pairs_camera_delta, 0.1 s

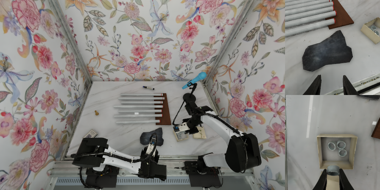R 291 247 838, -13 65 75, -23 -75 62, 20. L 57 331 763, 23 -22 95, 95 25 -18, 37. Camera 887, 0 -63 -77

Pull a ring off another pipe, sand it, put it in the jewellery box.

R: position x=+0 y=+11 z=+13 rotation rx=+0.0 ry=-0.2 rz=-0.3 grip=-20 | L: position x=-1 y=-16 z=+12 rotation rx=-0.5 ry=+1.6 rz=+3.1 grip=+1
